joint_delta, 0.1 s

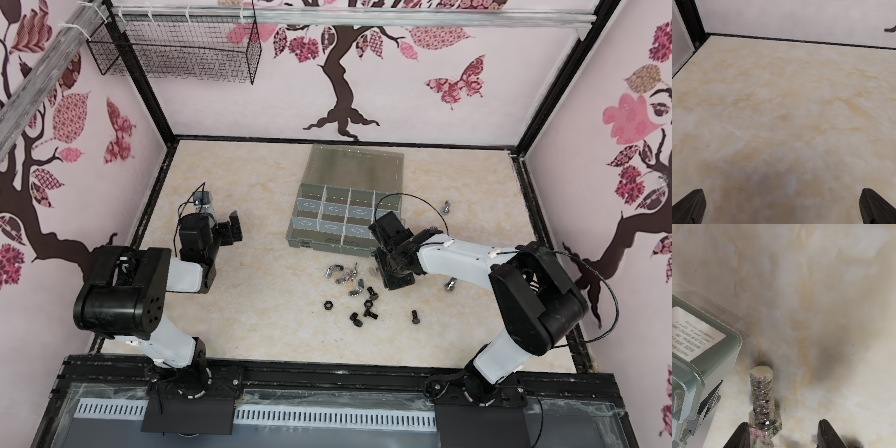R joints 38 93 49 -29 5 108, 267 -122 44, 29 11 -95, -90 -30 -31, 37. L joints 0 89 21 46 -6 -4, 387 321 93, 91 10 -39, 12 -99 1, 88. Camera -161 0 897, 55 1 -83, 3 -100 0

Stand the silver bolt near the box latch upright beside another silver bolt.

R505490507509515500501
